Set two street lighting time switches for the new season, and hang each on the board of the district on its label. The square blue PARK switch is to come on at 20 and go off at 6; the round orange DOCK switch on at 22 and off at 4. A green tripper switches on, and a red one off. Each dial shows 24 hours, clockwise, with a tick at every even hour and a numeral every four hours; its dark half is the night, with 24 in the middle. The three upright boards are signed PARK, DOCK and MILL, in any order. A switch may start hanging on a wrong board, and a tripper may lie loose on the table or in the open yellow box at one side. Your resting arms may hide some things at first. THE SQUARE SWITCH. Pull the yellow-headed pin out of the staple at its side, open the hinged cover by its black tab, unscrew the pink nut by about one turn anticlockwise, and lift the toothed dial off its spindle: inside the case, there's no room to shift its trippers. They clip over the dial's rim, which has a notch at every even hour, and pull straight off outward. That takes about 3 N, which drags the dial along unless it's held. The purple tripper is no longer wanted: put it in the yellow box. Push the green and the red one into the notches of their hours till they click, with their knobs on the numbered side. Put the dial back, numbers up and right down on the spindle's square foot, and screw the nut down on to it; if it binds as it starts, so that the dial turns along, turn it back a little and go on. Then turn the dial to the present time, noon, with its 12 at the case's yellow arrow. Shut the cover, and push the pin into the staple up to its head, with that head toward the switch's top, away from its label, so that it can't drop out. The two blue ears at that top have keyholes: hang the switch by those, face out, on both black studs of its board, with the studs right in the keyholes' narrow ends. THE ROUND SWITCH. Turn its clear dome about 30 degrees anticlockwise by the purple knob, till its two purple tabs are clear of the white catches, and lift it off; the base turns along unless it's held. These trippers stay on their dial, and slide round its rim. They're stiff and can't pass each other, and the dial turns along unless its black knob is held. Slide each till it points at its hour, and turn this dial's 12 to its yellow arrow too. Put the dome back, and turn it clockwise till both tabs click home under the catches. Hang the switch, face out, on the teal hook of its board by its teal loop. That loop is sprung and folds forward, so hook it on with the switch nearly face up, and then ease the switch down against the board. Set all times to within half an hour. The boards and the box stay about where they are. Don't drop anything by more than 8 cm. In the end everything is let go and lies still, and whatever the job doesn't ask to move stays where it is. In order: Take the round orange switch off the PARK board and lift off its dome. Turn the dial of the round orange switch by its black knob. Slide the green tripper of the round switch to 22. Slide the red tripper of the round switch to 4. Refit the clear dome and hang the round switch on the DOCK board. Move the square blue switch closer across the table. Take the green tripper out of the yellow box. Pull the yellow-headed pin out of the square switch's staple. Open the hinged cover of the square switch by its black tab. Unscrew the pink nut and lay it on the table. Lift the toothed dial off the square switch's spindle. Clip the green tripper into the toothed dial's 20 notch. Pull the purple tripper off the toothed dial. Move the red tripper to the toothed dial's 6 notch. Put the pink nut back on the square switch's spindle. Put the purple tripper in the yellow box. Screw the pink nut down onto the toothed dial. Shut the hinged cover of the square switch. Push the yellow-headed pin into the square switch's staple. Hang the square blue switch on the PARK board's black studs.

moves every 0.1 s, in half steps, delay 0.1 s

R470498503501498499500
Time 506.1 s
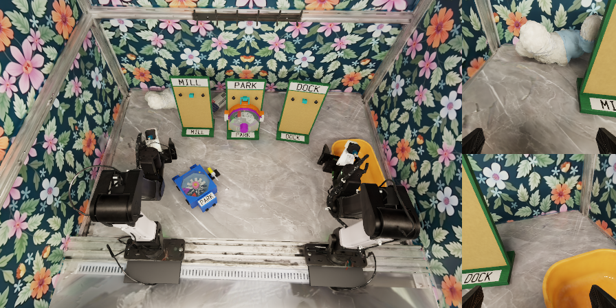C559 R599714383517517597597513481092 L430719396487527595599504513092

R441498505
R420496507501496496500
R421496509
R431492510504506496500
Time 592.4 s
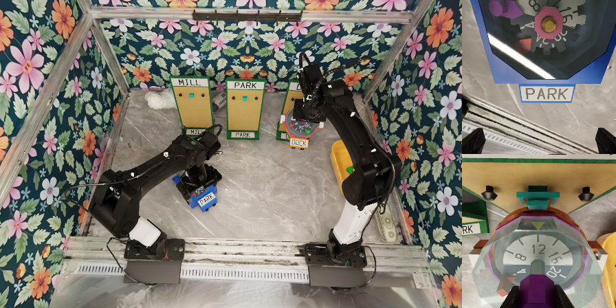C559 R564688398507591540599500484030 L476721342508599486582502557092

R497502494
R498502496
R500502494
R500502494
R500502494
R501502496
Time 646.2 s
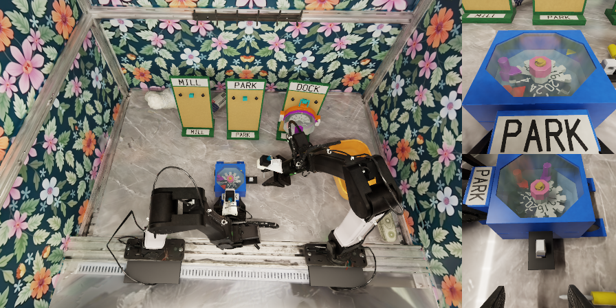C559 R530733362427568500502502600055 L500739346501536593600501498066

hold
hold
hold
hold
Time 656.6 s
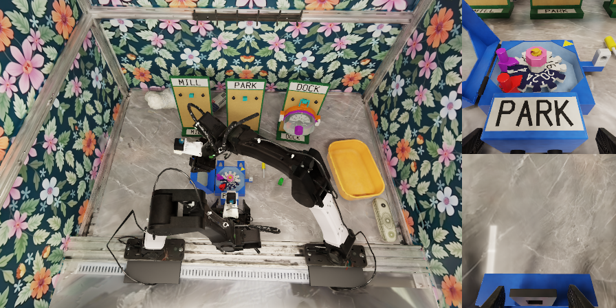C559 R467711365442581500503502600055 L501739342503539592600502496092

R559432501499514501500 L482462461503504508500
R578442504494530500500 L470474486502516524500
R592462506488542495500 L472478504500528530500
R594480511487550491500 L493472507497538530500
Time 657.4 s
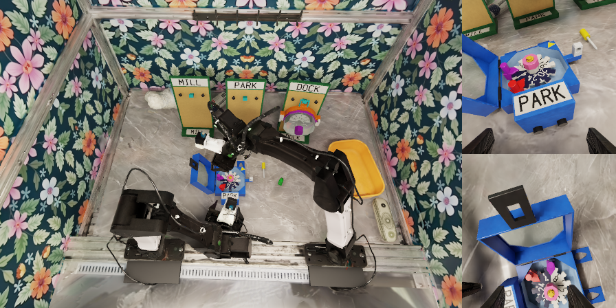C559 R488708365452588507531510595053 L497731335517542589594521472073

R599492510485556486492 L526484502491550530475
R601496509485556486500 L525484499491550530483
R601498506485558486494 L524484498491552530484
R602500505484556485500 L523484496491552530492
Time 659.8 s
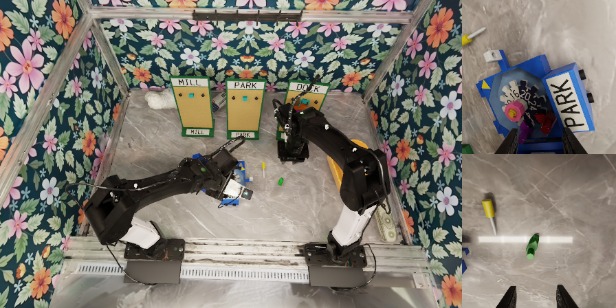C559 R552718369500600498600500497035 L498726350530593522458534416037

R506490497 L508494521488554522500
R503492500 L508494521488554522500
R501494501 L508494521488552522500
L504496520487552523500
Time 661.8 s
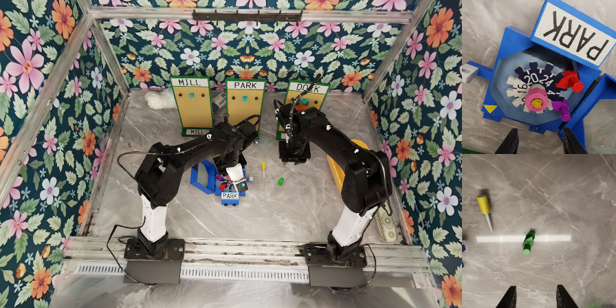C559 R553717368501600498600499496035 L499726363497600501408498461037

L506500497
L504500498
hold
hold
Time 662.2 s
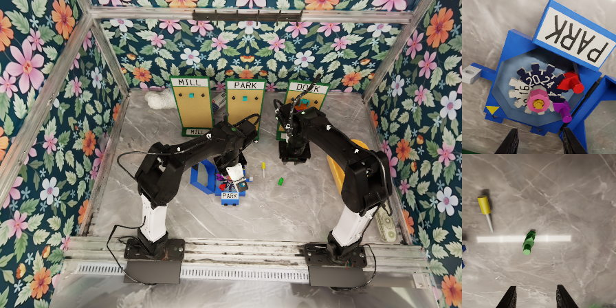C559 R553717368501600498600499496035 L499726363499600499408499462037

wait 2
L500520503
L500536503
L499542504
L497546503
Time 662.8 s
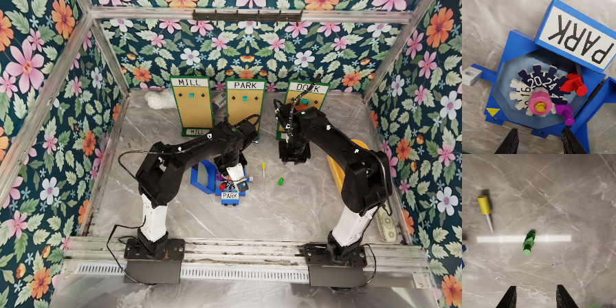C559 R553717368501600498600499496035 L499728363499600499408499461037

L500542503
L502536504
L503532503
L501528501
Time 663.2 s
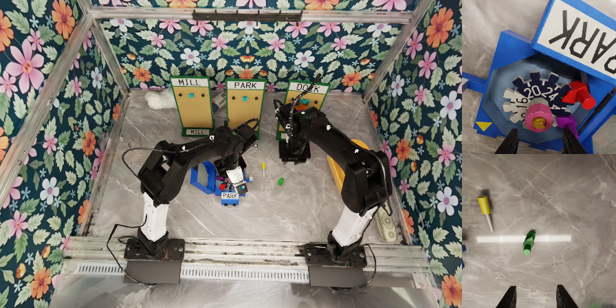C559 R553717368501600498600499496035 L499733363499600499408498461037

L500528500
L499528499
L499528499
L499524499
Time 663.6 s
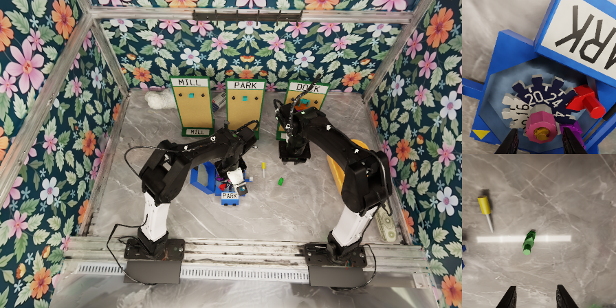C559 R553717368501600498600499496035 L499736364499600499408499461037

L499518499
L499514499
L497510497
L497510497
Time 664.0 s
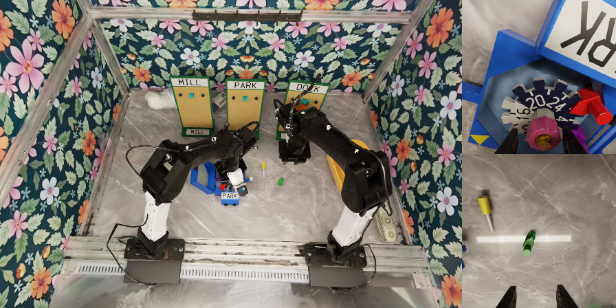C559 R553717368501600498600499496035 L500737364499600499408499461037

L496510496
L497508497
L499506499
hold
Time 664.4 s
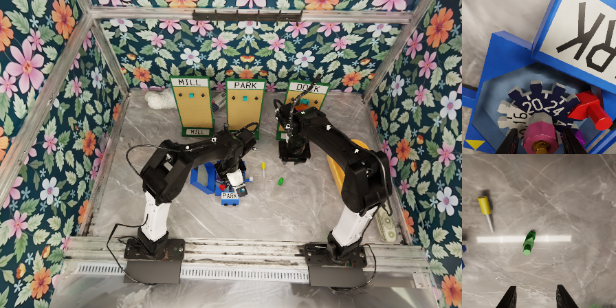C559 R553717368501600498600499496035 L499738363499600499408499461037

hold
hold
hold
L499500499500498500484
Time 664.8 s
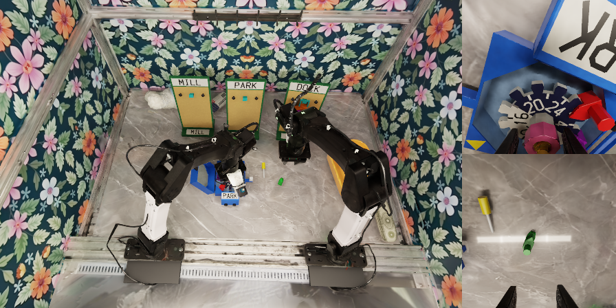C559 R553717368501600498600499496035 L499739364499600499408499461037

L499500499500498500484
L499500499500498500492
L497500500499498501495
L497500500499498501495
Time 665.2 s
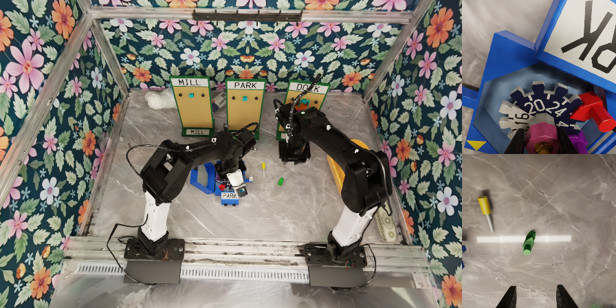C559 R553717368501600498600499496035 L499739364500600499408499461026

L499500499499500501495
L499500499500500500505
hold
L499498499500456500500
L499498499499412501500
L499498499499376501500
L499496499499356501500
L497496500499348501500
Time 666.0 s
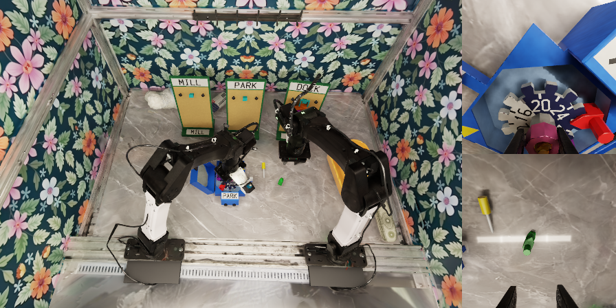C559 R553717368501600498600499496035 L500739364500600499428499431026

L497496500499342501500
L497498500499340501500
L496496499499338501500
L497496497499338501500
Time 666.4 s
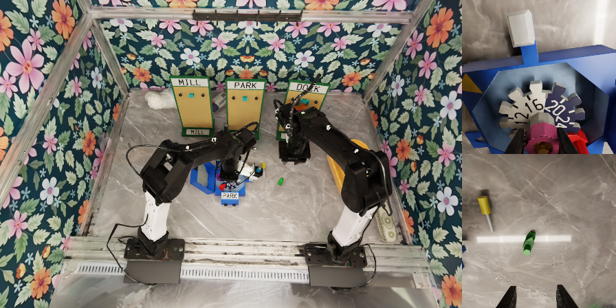C559 R553717368501600498600499496035 L500738364500600499493499400026

L497496497499338501500
L497496497499338501500
L497496497499338501500
L497496497499338501500
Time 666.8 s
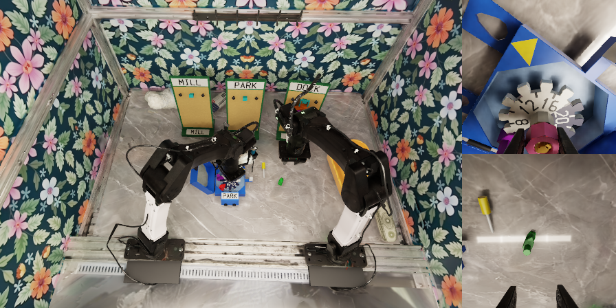C559 R553717368501600498600499496035 L500738364500600499564500423026

L496496496499338501500
L496496496499338501500
L497496494499338501500
L497496494499338501500
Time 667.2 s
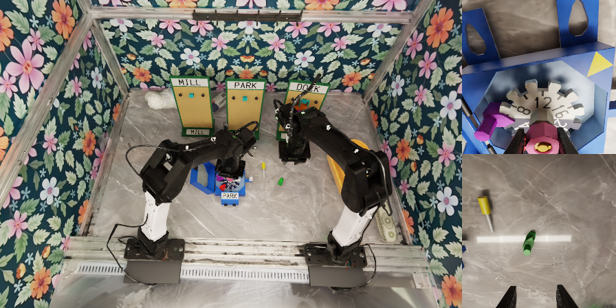C559 R553717368501600498600499496035 L500738364500600499599500488026

L498496496499338501500
L498498496499382501500
L498498496500426500500
L498498496500462500500
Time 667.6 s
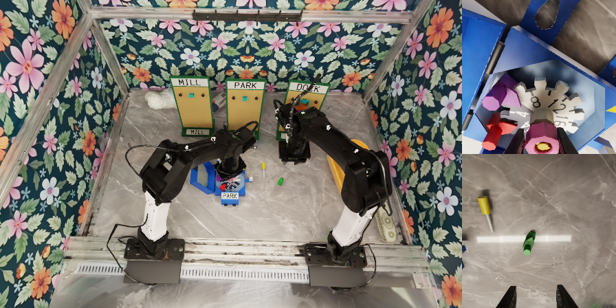C559 R553717368501600498600499496035 L499737364500600499585501552026

L498498496500480500500
L498498496500490500514
L498498496500494500510
L500498497501496501506
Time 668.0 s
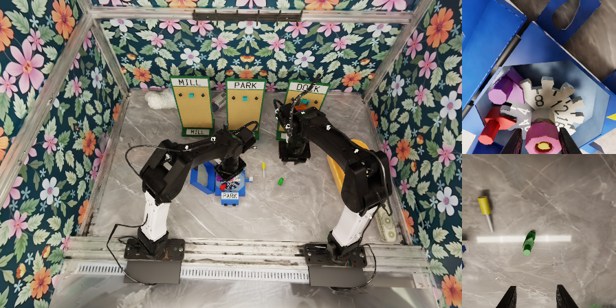C559 R553717368501600498600499496035 L499738364500600498579501562034

L501496501
L502494504
L500494503
L500494503
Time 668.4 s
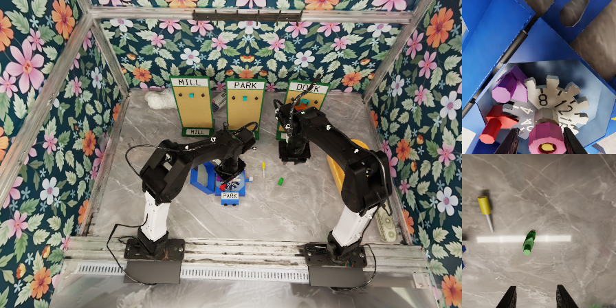C559 R553717368501600498600499496035 L499738363500600497577502563037

L500494503503544500500
L499494504503588500500
L500494503501626499500
L500494503501646499500
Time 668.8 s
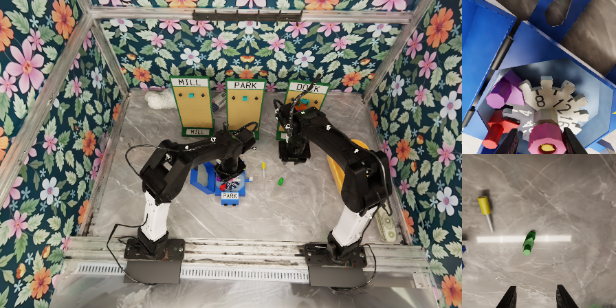C559 R553717368501600498600499496035 L499738363499600498588502547037

L500494503501656499500
L503494503501660499500
L503494503501662499500
L504494504501664499500
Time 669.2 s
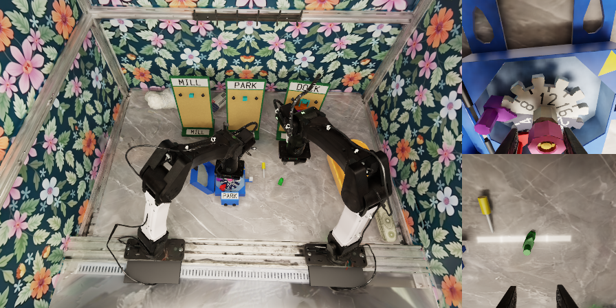C559 R553717368501600498600499496035 L499738363499600497598500479037

L504496504501664499500
L506494505503666497500
L506494505501666496500
L506494505501666496500
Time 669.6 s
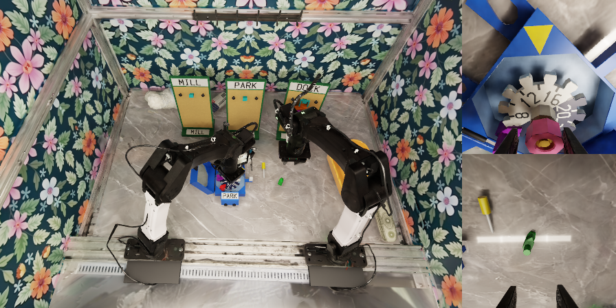C559 R553717368501600498600499496035 L498738363498600498557499418037

L507494504501666496500
L509494503501666496500
L509496503498666496500
L509494503498666496500
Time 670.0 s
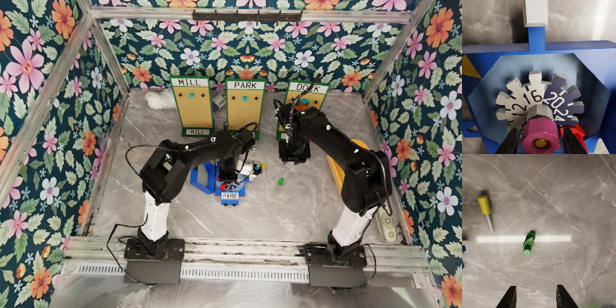C559 R553717368501600498600499496035 L498738363497600499484498401037

L509494503498666496500
L510496501498664496500
L511494502500622494500
L510494501500578494500
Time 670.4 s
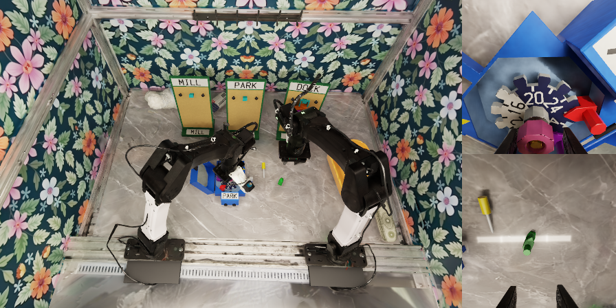C559 R553717368501600498600499496035 L498738364497600499422497438037

L508494500498542496500
L508494500498524496500
L508494500498516496484
L508494500498510496484
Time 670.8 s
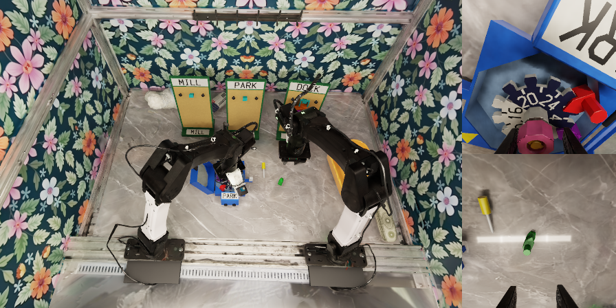C559 R553717368501600498600499496035 L498738364497600500410497457033

L507494498498506496491
L507496498
L507496498
L507496498
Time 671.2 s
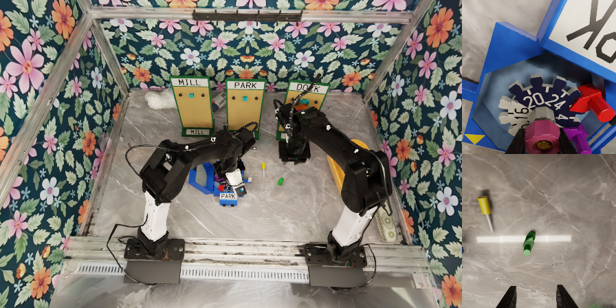C559 R553717368501600498600499496035 L498738364497600500408497461025

L507496498498498496506
L506496500
L504494501500456497500
L503494503501412499500
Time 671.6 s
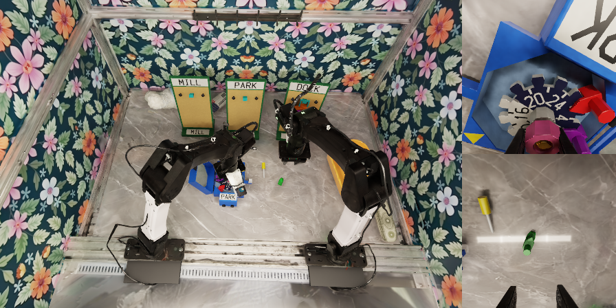C559 R553717368501600498600499496035 L498738363498600499409498460025

L503494503501376499500
L503494503501356499500
L503494503503346500500
L504494504503340500500
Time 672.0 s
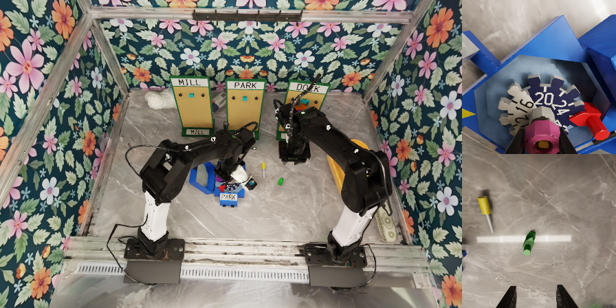C559 R553717368501600498600499496035 L498738363498600498441497420025

L503494506503338500500
L503494508504336498500
L503494508506336500500
L505492510506336500500
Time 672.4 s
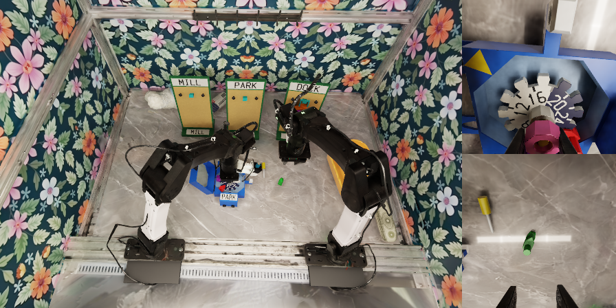C559 R553717368501600498600499496035 L499737363498600497511497401025

L505492510507336501500
L503492511507336501500
L502492513507334501500
L501492514509334503500
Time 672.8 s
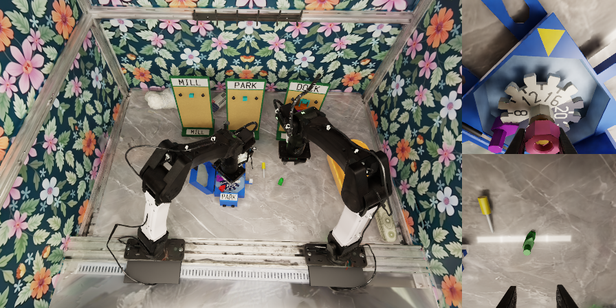C559 R553717368501600498600499496035 L499737362499600495576498436025

L499492516507334504500
L499492516509336505500
L499492516509336505500
L498494514509336505500
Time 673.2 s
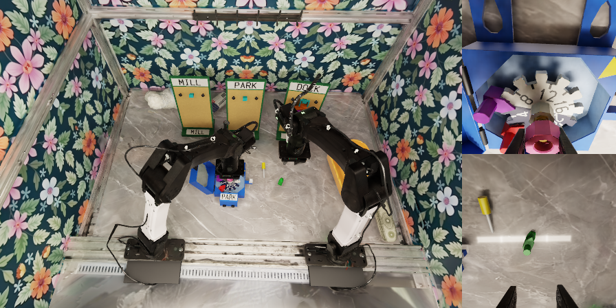C559 R553717368501600498600499496035 L499737362500600495600500506025

L495496514507380504500
L495496514507422504500
L495498514509458505500
L495498512509476505500
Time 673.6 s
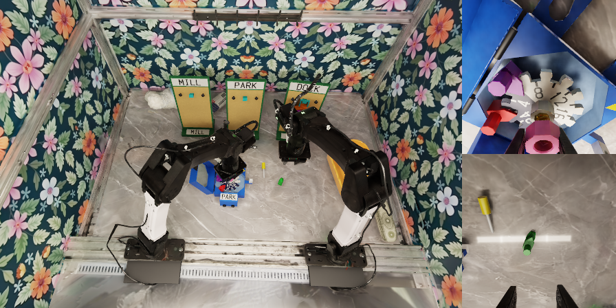C559 R553717368501600498600499496035 L500736362501600495582502557025

L493492513507486504500
L493484513507490504500
L492478512507494504500
L495474509507498504500
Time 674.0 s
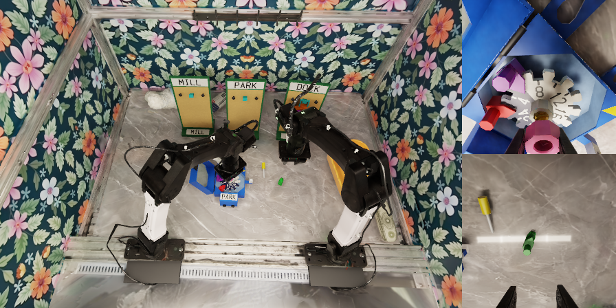C559 R553717368501600498600499496035 L500735363502600495578502562025

L489482506506498505500
L487492505505498507500
L486500503505498507500
L487502505505500507500
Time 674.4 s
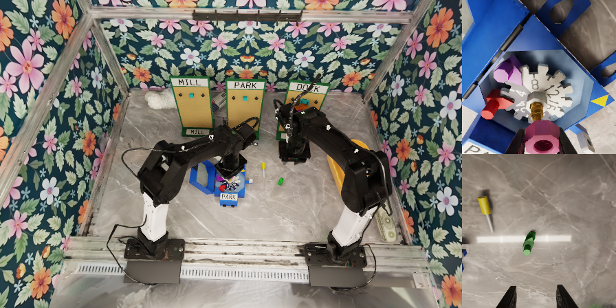C559 R553717368501600498600499496035 L501732363503600497578500563025

L487502505505500507500
L487502505505500507500
L489502503503500506500
L493502502
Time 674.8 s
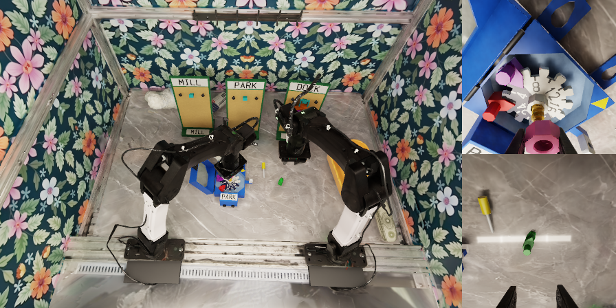C559 R553717368501600498600499496035 L500732364501600498578501563025

L494502500
L497502497
hold
hold
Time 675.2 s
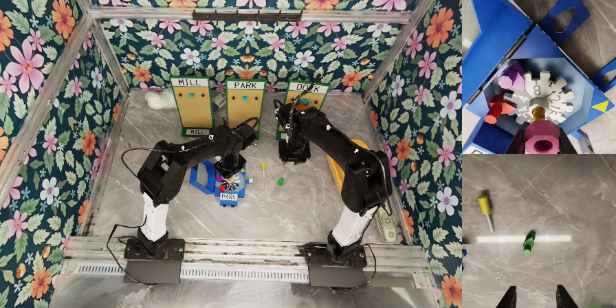C559 R553717368501600498600499496035 L499732364500600499578501563025

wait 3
L495484479
L493466458
L489466432
L488474416
L484492409
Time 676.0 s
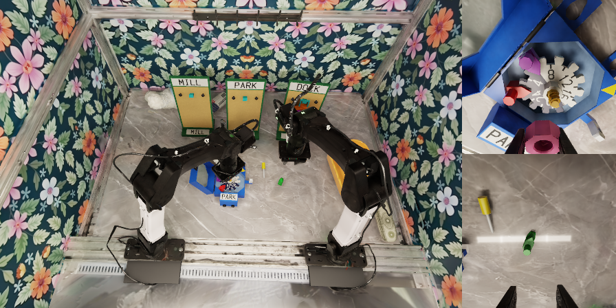C559 R553717368501600498600499496035 L498728357500600499578500563025

L489502438
L492502441
L493500437
L491500418
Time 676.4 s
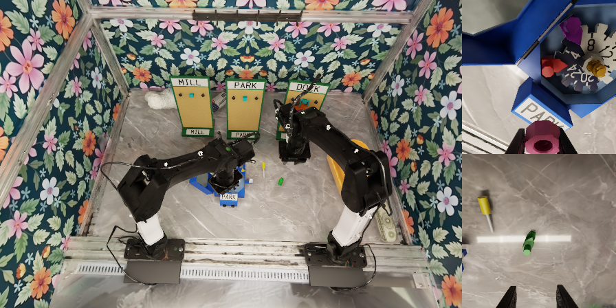C559 R553717368501600498600499496035 L495727345499600498578502562025

L498496441
R472508498500504500500 L498498443
R443514497501508501500 L495500438
R421520495501512501500 L490502420
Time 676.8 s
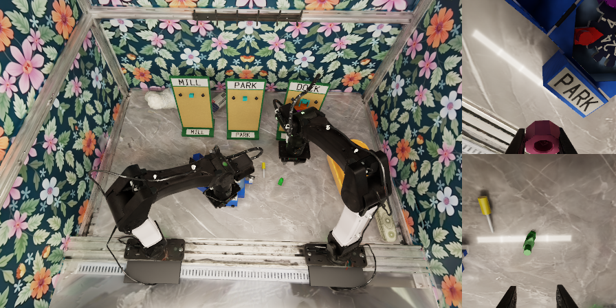C559 R552717368501600498600498495035 L493726334500600499579501562025

R436514498501512501500 L495498441
R436512501501516501500 L494512456500494500500
R431514501503520503500 L493528463499492501500
R416518499503520500500 L493540461500494503500
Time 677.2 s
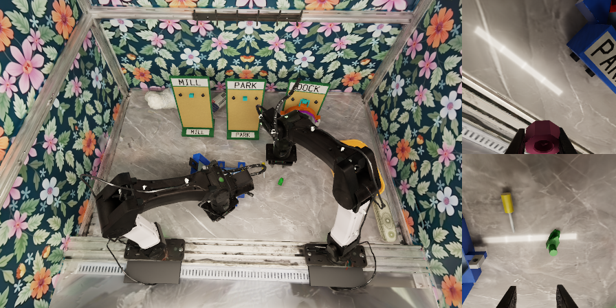C559 R542720367501600497600498491035 L491726324500600499579501562025

R406522492501520501500 L503544473
R409522495501522501500 L512544490
R414520496501522501500 L516546504501496496500
R414518496503522500500 L517548505
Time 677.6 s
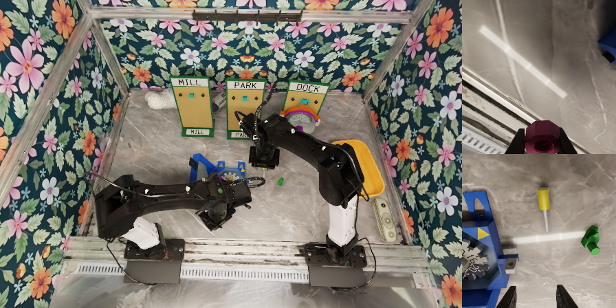C559 R527724366501600498599498485035 L489732319498600499578503563025

R411520494501522501500 L516552504
R413520491500522500500 L513552504
R445514492499518499500 L513538504
R454514490500518497500 L513530504
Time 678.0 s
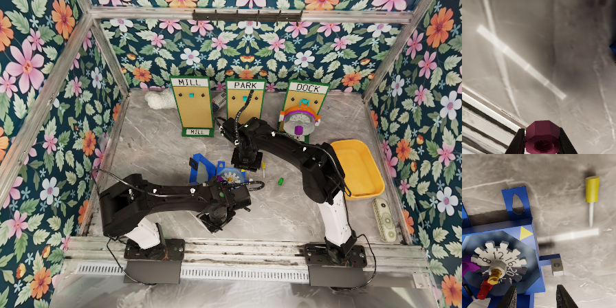C559 R512727366500600499597500477035 L489738319498600499577502563025

R463512487498516496500 L513524504
R459512489498514496500 L509526503
R461514489498510496500 L506524500
R473514488497510494500 L506522500
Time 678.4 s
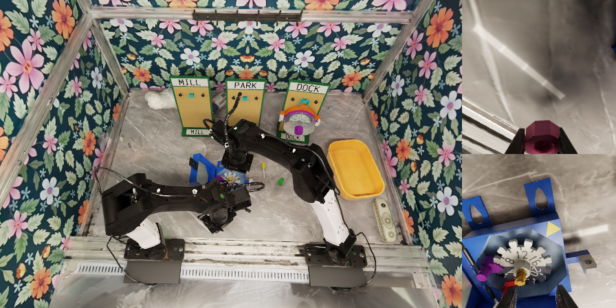C559 R505729366499600500596501471035 L490741320500600499577501563025

R480510489497508494500 L506520500
R483508489497508494500 L504520501
R491506489498506496500 L503518500
R498506487497504494500 L503520500
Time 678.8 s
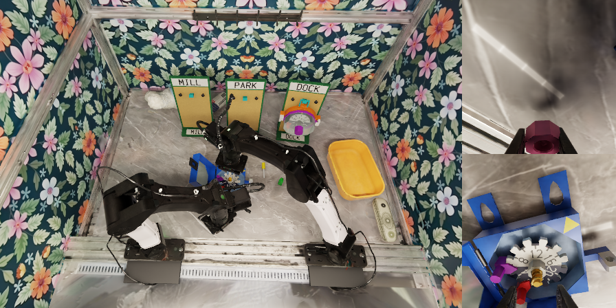C559 R500730366499600499595501468035 L490742320500600499577500563025

R504506490497502494500 L503524500
R504506490 L503530500
R503504491 L501530499
R503504491 L503524500
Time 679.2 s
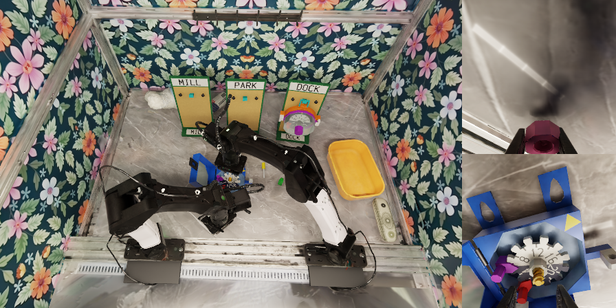C559 R500730366499600499594500466035 L490744320500600499577501563025

R503504491 L504518501
R503504494 L506514500
L503514500
L501514499
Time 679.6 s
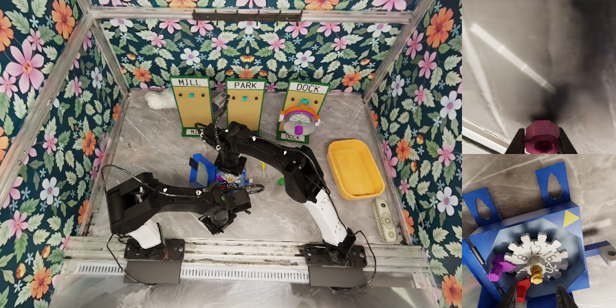C559 R500730364501600498594499466035 L491745320500600499577500563025

L501512499
L501510499
L501506499
L503502500
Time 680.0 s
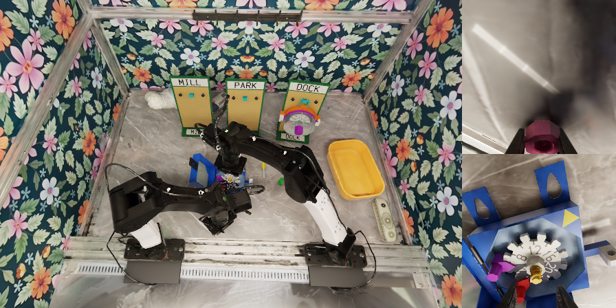C559 R500730364501600498594498466035 L490746320499600499577502563025

hold
hold
hold
hold
L500500500500500500514
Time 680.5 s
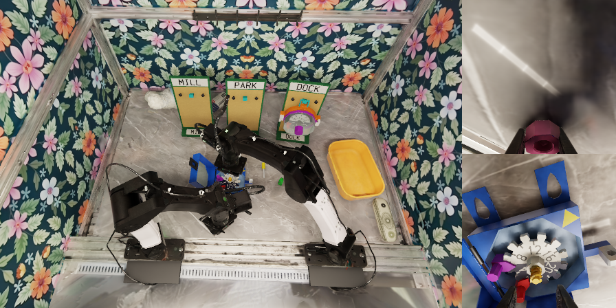C559 R500730364501600498594498466035 L491746320499600499577501564025

L500498500500500500513
L500498500500500500509
hold
hold
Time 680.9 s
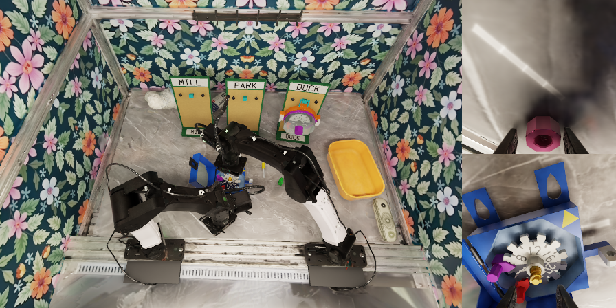C559 R500730364501600498594498466035 L491746320499600499577501564038

hold
L500476500
L500452500
L501430499
L503416500
L496418499
